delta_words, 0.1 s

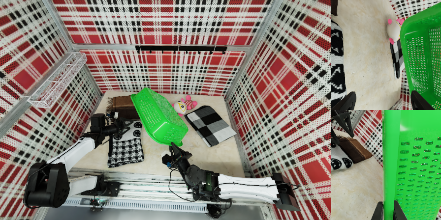R 30 606 256, -44 4 90, 67 -66 35, 10. L -225 688 424, 74 42 52, 45 -89 8, 70. Camera 862, 0 79 62, 100 0 0

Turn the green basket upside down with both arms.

R right 29 down 95 near 16 tipaway 5 cw 2 tipright 29 close 10 L left 96 down 46 away 10 tipnear 13 tipleft 23
